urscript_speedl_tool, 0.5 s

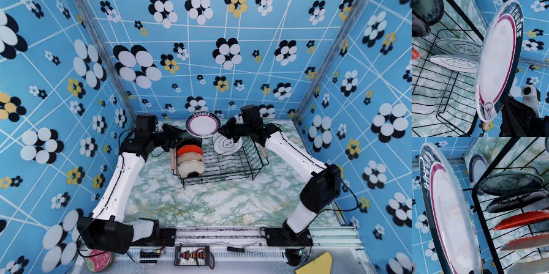R 60 600 534, -73 51 45, 43 86 -28, 4. L -114 564 475, 61 52 60, 35 -86 37, 36. Camera 882, -1 77 64, 100 1 0

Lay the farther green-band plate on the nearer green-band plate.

speedl(in_tool([0.000, 0.000, 0.000, 0.00, 0.00, 0.00]), a=5) # right
rq_move(255) # right
speedl(in_tool([0.007, -0.001, 0.092, 0.03, 0.02, 0.05]), a=5) # left
rq_move(156) # left
